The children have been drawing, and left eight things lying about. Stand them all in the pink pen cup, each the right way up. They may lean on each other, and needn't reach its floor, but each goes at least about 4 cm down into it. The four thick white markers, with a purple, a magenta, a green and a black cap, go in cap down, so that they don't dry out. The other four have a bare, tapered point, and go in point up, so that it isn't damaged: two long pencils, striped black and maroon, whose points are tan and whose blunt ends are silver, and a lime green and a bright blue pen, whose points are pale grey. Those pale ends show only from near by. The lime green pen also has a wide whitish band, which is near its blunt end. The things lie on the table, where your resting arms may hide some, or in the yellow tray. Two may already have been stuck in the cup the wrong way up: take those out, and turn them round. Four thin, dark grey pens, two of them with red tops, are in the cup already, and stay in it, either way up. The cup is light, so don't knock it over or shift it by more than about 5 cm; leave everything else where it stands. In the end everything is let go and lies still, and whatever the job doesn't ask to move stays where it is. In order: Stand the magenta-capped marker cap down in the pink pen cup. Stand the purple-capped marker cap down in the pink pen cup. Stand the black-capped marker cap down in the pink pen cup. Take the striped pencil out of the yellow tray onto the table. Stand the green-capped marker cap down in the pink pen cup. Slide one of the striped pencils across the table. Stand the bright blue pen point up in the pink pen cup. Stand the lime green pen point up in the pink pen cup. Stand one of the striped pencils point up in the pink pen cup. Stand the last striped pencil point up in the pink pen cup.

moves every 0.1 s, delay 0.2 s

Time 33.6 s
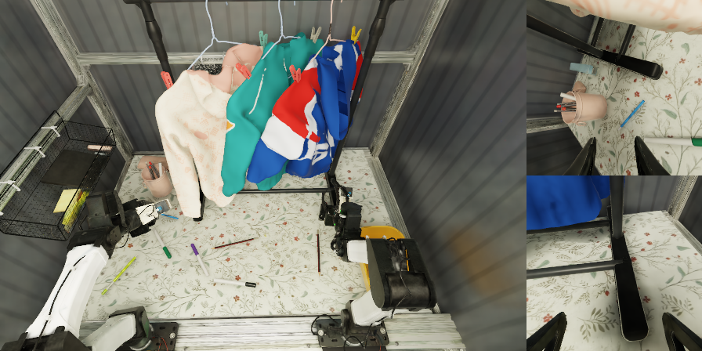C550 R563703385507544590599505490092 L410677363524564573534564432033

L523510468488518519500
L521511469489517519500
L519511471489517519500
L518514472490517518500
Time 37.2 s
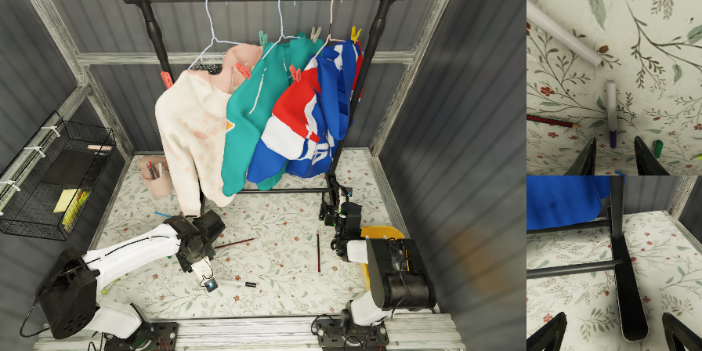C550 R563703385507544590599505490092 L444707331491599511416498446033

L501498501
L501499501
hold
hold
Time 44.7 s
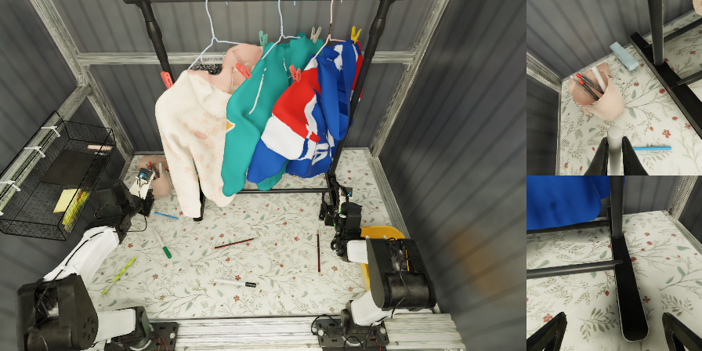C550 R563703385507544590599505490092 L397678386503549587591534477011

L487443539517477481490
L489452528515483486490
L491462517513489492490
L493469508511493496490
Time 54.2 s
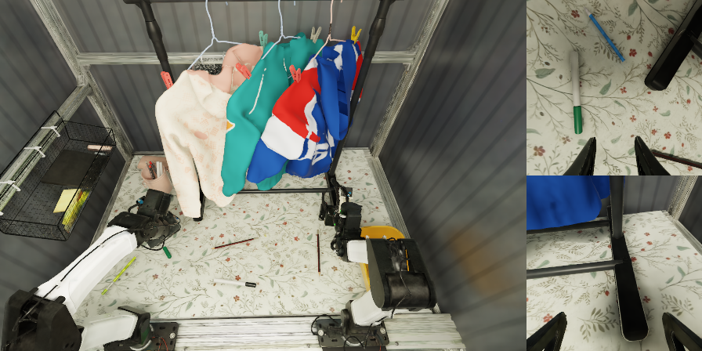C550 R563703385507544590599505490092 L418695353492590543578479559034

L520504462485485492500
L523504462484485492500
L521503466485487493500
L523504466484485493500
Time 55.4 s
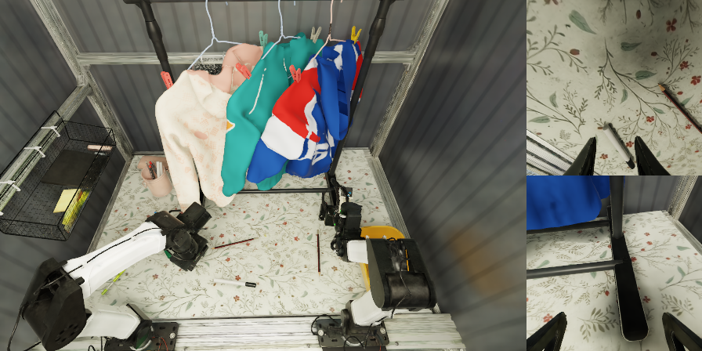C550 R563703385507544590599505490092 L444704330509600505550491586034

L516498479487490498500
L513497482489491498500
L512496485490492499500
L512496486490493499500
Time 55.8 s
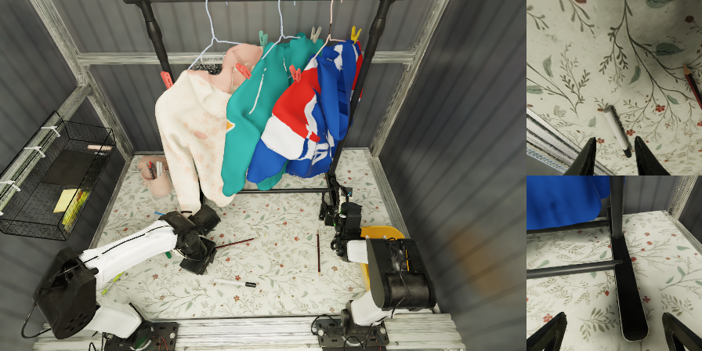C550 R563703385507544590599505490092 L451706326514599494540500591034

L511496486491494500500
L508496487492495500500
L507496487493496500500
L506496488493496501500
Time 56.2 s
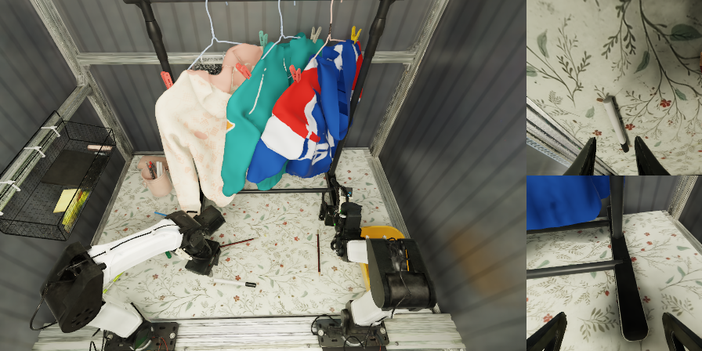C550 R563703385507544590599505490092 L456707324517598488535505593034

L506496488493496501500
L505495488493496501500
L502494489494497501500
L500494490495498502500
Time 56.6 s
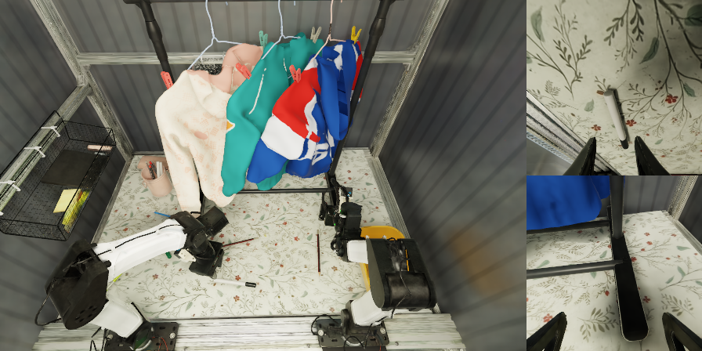C550 R563703385507544590599505490092 L458708323519597485533508594034

L498494491496499503500
L498494491496499503500
L497494491497500503500
L497494491497500503500
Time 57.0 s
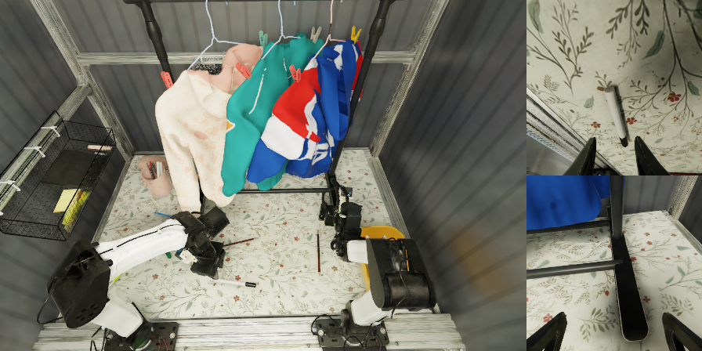C550 R563703385507544590599505490092 L459708323521597484531509595034

L496495491496500503500
L494496492496499503500
L494498494497499502500
L496499496
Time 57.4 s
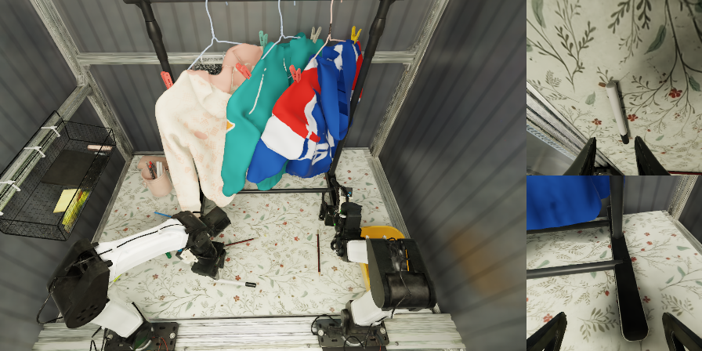C550 R563703385507544590599505490092 L460707322520597483531510595034

L498499498
hold
hold
hold
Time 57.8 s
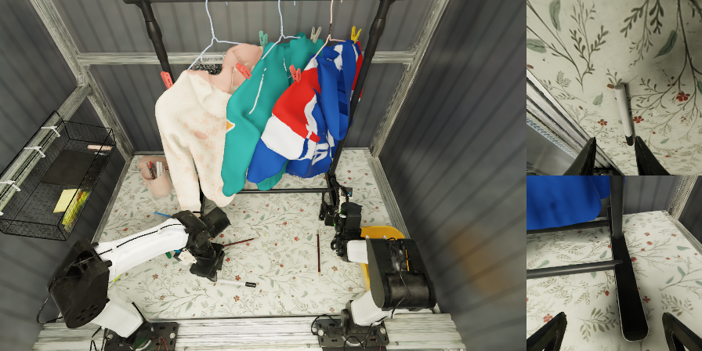C550 R563703385507544590599505490092 L459707320518596481530513594034

hold
L502512501502501500500
L503521500
L503529500502502499500
L503530501
L504528503502502500500
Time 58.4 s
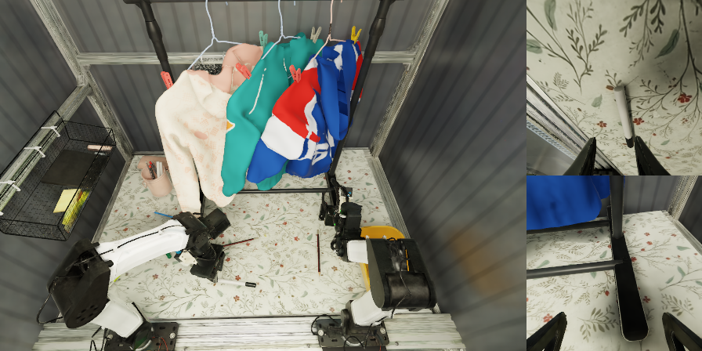C550 R563703385507544590599505490092 L459709320519596481531512594034

L505520503502502500500
L503517502
L501516502
L499518501
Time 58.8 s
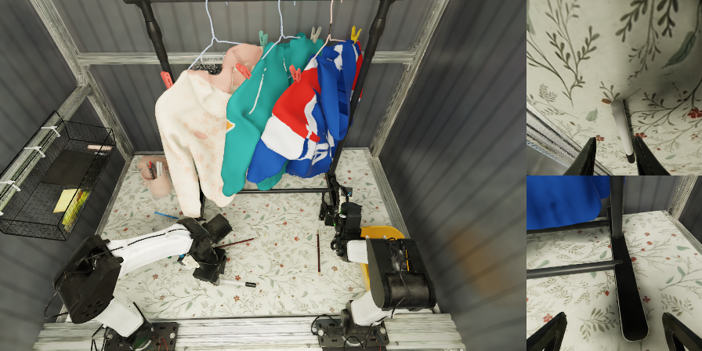C550 R563703385507544590599505490092 L460715320519596482532511594034

L498519500
L498516500
L498516500
L498516500
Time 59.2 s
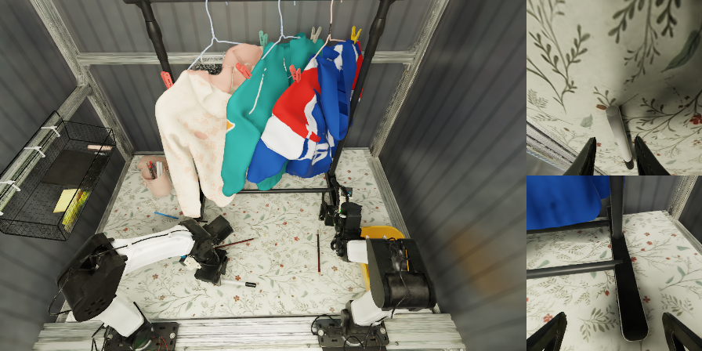C550 R563703385507544590599505490092 L460717321520596482532511594034

L498515499
L498513499
L498510499
L497509499
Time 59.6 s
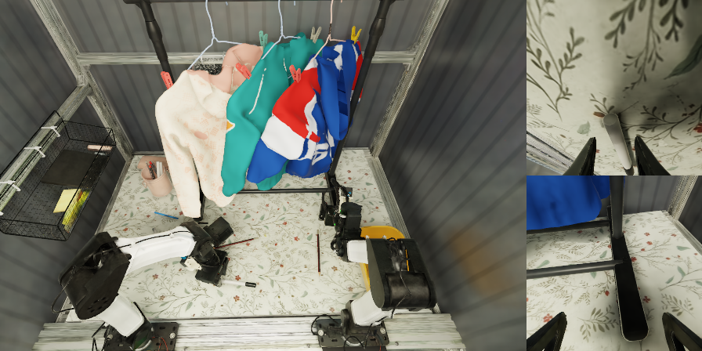C550 R563703385507544590599505490092 L461719321520596483532510594034

L497509498
L497510498
L497508498
L498505500
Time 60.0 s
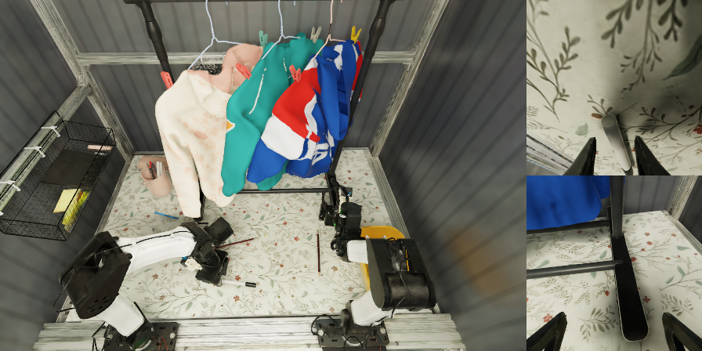C550 R563703385507544590599505490092 L461720321520596483532510594034

hold
hold
hold
L500501501501500500466
L500501501501500500466
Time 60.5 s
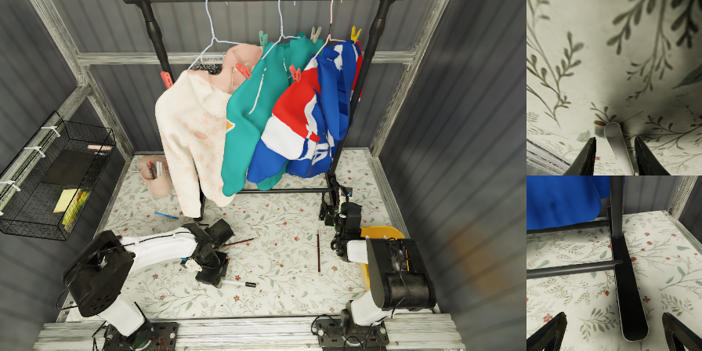C550 R563703385507544590599505490092 L460721320519596482532512594034

L500500500500500500486
L499500500500500500489
L499500500500500500489
L499500500500500500489
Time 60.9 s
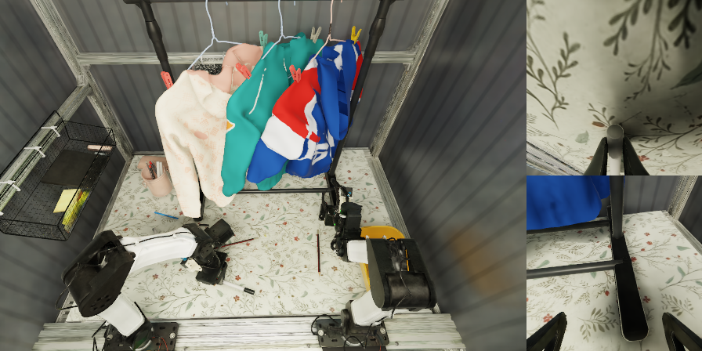C550 R563703385507544590599505490092 L460722320519597482532511594012

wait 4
L501492500
L502484500
L493466504503502501490
L484448507507504503490
L470440515513507505490
L456444518517510508490
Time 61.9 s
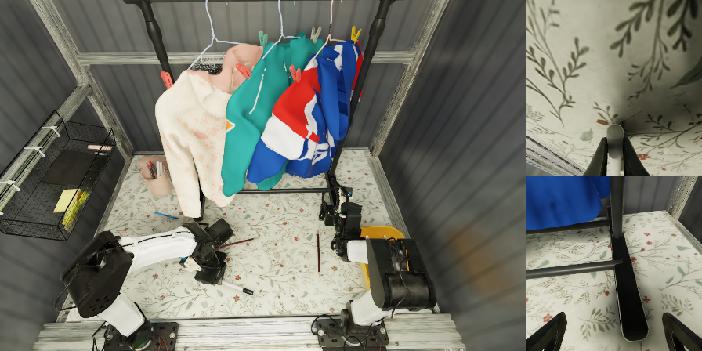C550 R563703385507544590599505490092 L459719320517597483533511594012

L448459518516510512490
L448469516515511514490
L457474515513511512490
L461473519514511511490
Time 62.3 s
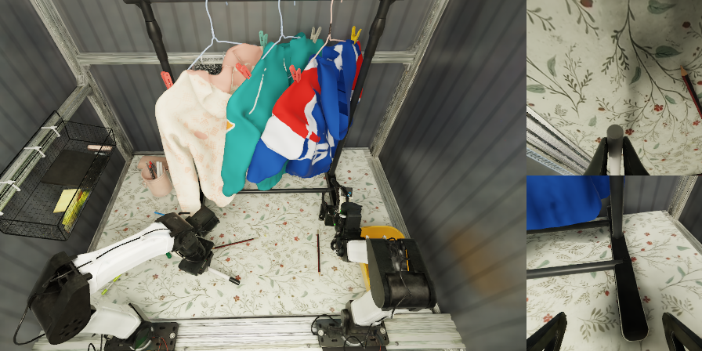C550 R563703385507544590599505490092 L448704326511599498540497591012

L462472523515511510490
L465473523515511509490
L466472527516511510490
L468471530516512511490
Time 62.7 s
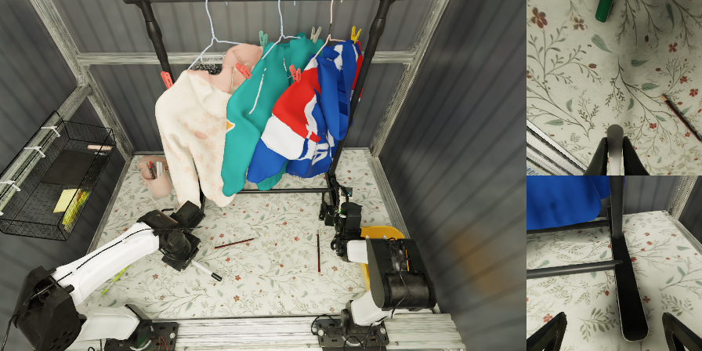C550 R563703385507544590599505490092 L436700331501600510549491587012

L470471532516511510490
L470470536516511510490
L471468539518511510490
L473467540518511510490
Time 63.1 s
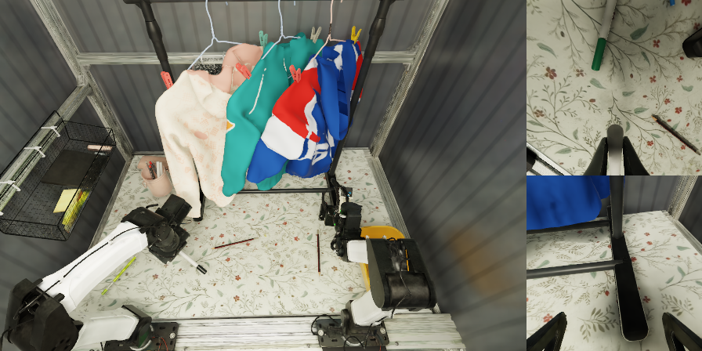C550 R563703385507544590599505490092 L426695338492598521558488580012

L474465543519512511490
L474463545519512511490
L474463546520511511490
L475461547520511512490
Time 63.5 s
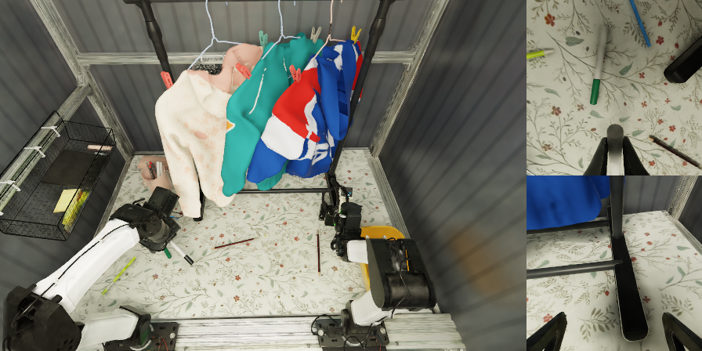C550 R563703385507544590599505490092 L417691346485594531567486573012

L476461548520511512490
L476459550520511512490
L476459552520510513490
L477459552519510513490
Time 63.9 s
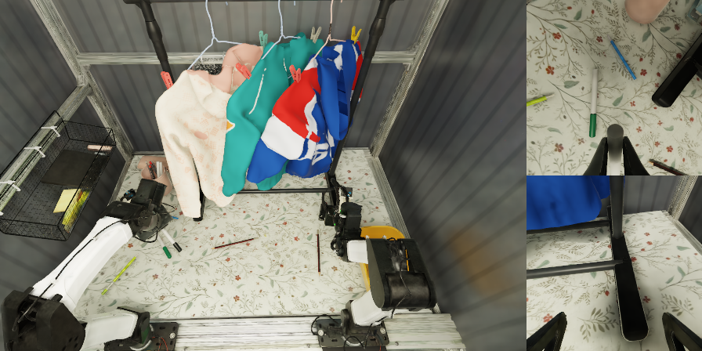C550 R563703385507544590599505490092 L409685356480587544575485564012

L478458553519510513490
L478455554520510514490
L479454555521510514490
L480453555521510514490
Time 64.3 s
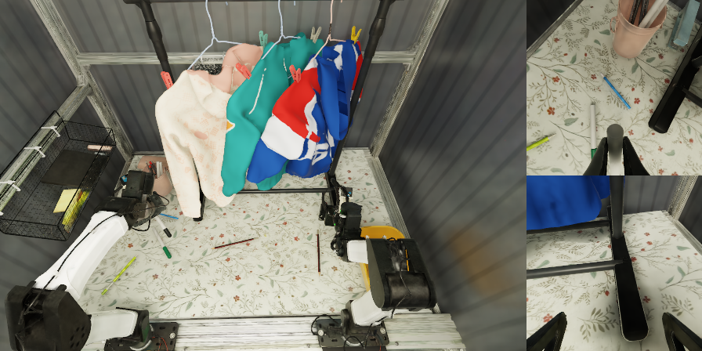C550 R563703385507544590599505490092 L402680368475580555583488555012

L486458544518507511490
L486455544518507511490
L486454545518507511490
L483453548519507511490
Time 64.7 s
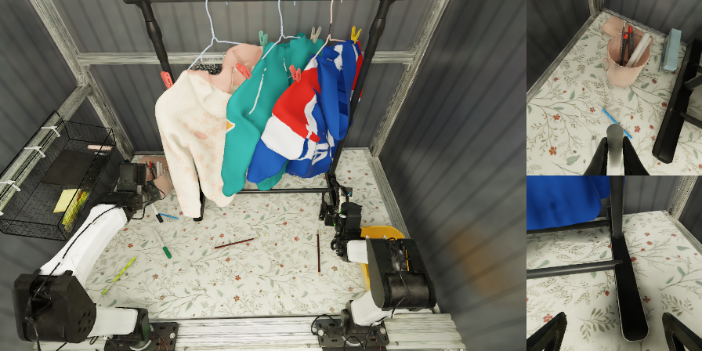C550 R563703385507544590599505490092 L397676379472571564588493547012

L486456542518506509490
L490457537517506508490
L492458534517506507490
L493458532516505506490
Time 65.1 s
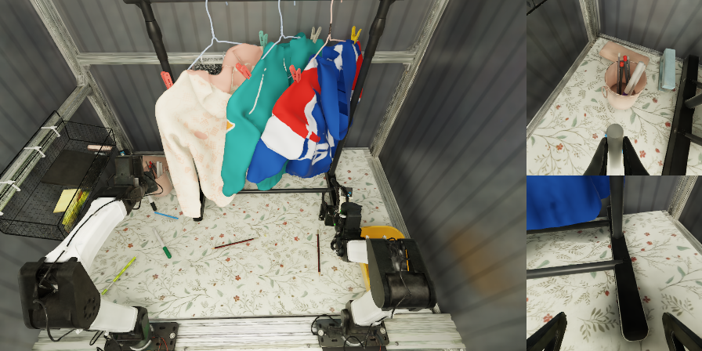C550 R563703385507544590599505490092 L392671388469563571591498541012

L493461529515504505490
L495462526514504504490
L495463524514504504490
L496464522514503503490
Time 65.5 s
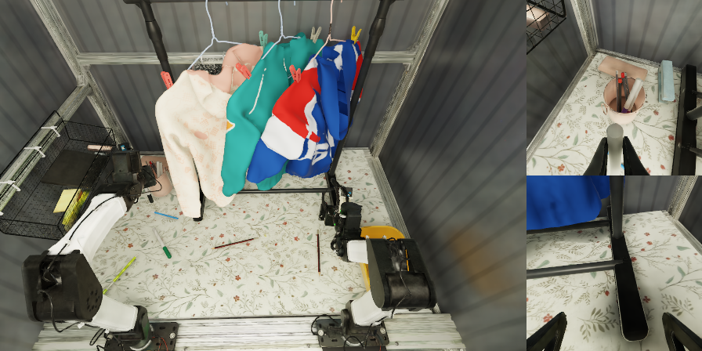C550 R563703385507544590599505490092 L390669394468558575593502537012

L496464522513503503490
L496464521513503503490
L496465520513503502490
L496467516512502501490
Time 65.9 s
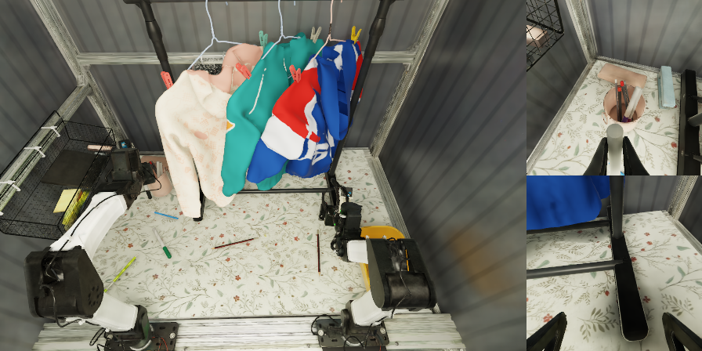C550 R563703385507544590599505490092 L389667397468555577593504535012

L498468515512502501490
L499469513511501500490
L499469513511501500490
L499470512511501500490
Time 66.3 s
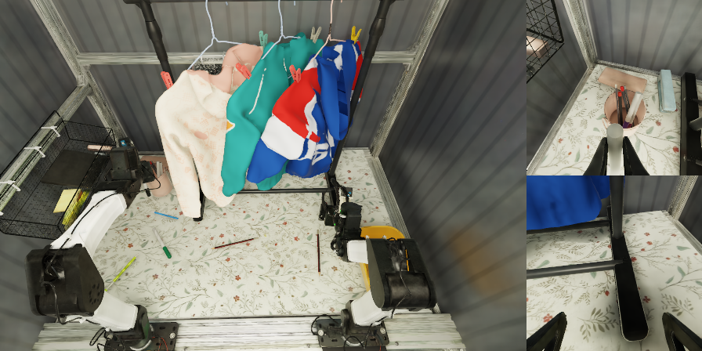C550 R563703385507544590599505490092 L389666399469553579594505534012

L499470512511501500490
L499474511509501500490
L499482507506501500490
L499491503503500500490
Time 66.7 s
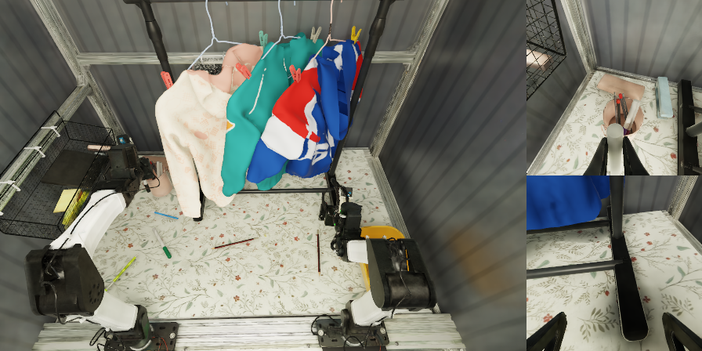C550 R563703385507544590599505490092 L388662401469549581594503534012

hold
L500503499
L500503499
L500503499
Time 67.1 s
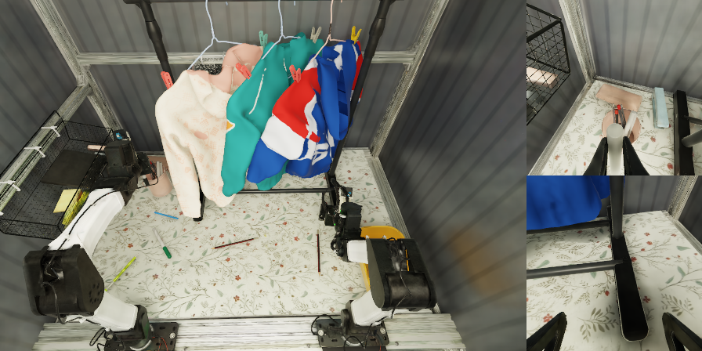C550 R563703385507544590599505490092 L388658402469545584594502534012

L500503499
L500503499
L500503499
L500503499
L500503499
L500503499
L500503499
L500503499
L500502499
L500502499
L500502499
L500503499
L496500510499497501490
L491498521499495502490
L487494533499492503490
L484488539500489504490
L482484540501488504490
L487486526501490503490
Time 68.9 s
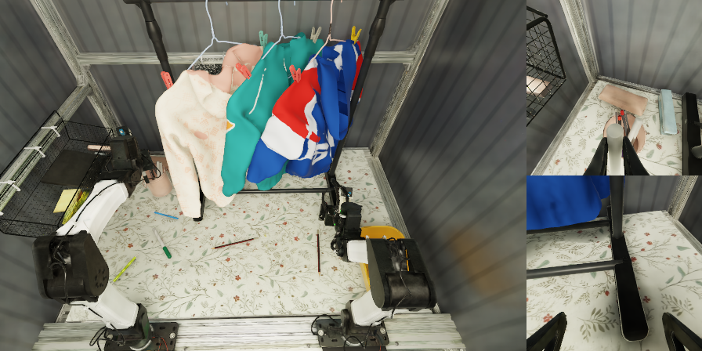C550 R563703385507544590599505490092 L385660409464547581592505538012

L486495524500490503490
L485501525500489503490
L487501524500490503490
L492515514500493501490
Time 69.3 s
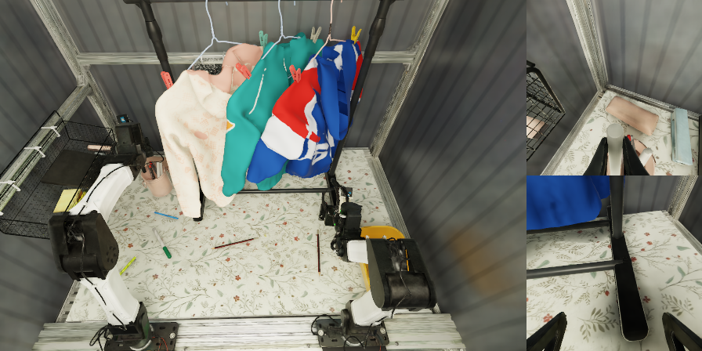C550 R563703385507544590599505490092 L380658420454545577588508547012

L495524503500496501490
L498529497
L500534495
L502530495504499500490
